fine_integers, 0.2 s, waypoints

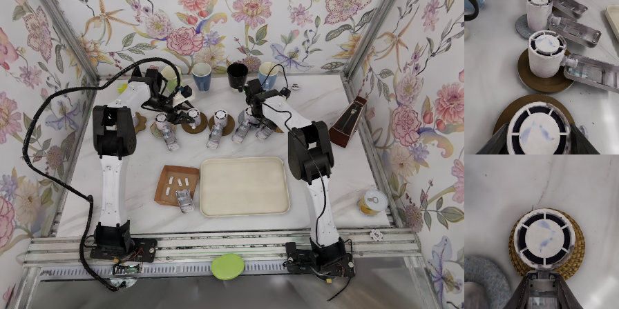R 505 -164 52, 42 -37 -83, -63 -78 2, 28. L 505 157 58, 7 -81 -58, -99 -13 6, 54. Camera -137 -41 878, 50 3 -87, 7 -100 0
50494,-16449,5187,26539,-9287,8022,2770,50543,15683,5771,17829,-15104,8519,5356

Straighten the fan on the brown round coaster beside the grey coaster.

50460,-16536,5210,26507,-9245,8035,4068,50552,15682,5783,17844,-15135,8531,4342
